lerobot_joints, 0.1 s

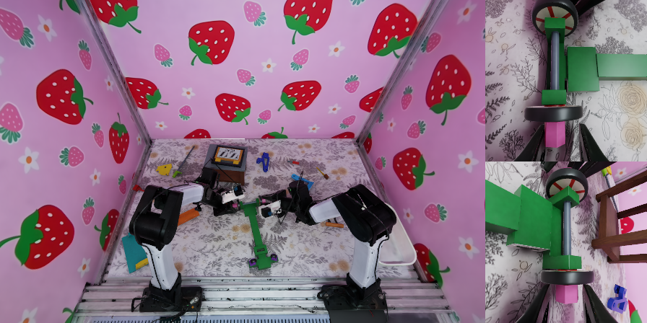R joints 27 112 42 34 -28 -80, 362 -35 29, 45 74 -50, 64 12 76, 34. L joints -16 108 58 -21 35 57, 332 107 22, 7 -62 -78, -98 -17 4, 31. Camera -122 61 885, 64 0 -77, -1 -100 -1
{"right_j1.pos": 26.9, "right_j2.pos": 111.8, "right_j3.pos": 42.1, "right_j4.pos": 33.8, "right_j5.pos": -27.9, "right_j6.pos": -79.7, "right_grip.pos": 36, "left_j1.pos": -16.3, "left_j2.pos": 107.7, "left_j3.pos": 58.4, "left_j4.pos": -21.4, "left_j5.pos": 34.9, "left_j6.pos": 57.1, "left_grip.pos": 34}

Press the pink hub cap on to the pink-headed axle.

{"right_j1.pos": 26.9, "right_j2.pos": 111.8, "right_j3.pos": 42.1, "right_j4.pos": 33.8, "right_j5.pos": -27.9, "right_j6.pos": -79.7, "right_grip.pos": 37, "left_j1.pos": -16.3, "left_j2.pos": 106.9, "left_j3.pos": 58.7, "left_j4.pos": -20.3, "left_j5.pos": 34.8, "left_j6.pos": 56.9, "left_grip.pos": 33}
